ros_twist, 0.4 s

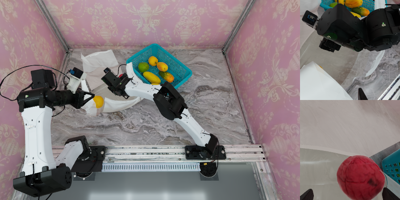R 405 150 62, 73 12 -67, 49 -77 41, 86. L 197 236 262, 50 -57 -66, -57 -78 24, 20. Camera -164 -15 872, 48 -1 -88, -1 -100 1

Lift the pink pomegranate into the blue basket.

right_twist: {linear: {x: 0.000, y: -0.002, z: -0.006}, angular: {x: 0.00, y: 0.00, z: 0.00}}
right_gripper: {position: 0.087}
left_twist: {linear: {x: 0.000, y: 0.000, z: 0.000}, angular: {x: 0.00, y: 0.00, z: 0.00}}
left_gripper: {position: 0.009}
